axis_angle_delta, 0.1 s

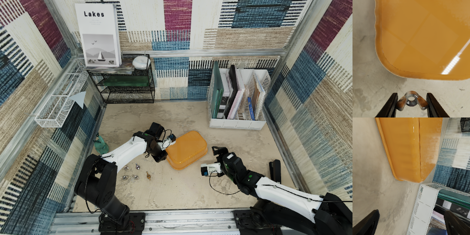R 266 -144 99, 78 28 -55, 52 19 83, 88. L 294 131 69, 17 -26 -95, -82 -57 1, 42. Camera -106 52 891, 62 0 -78, -2 -100 -1

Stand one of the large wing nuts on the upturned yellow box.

right position: 0.0 0.0 0.0; rotation: 0.63 -0.78 -0.01 0.1; gripper: 8.9
left position: 1.0 -2.5 6.2; rotation: 0.11 -0.21 -0.97 1.1; gripper: 3.7
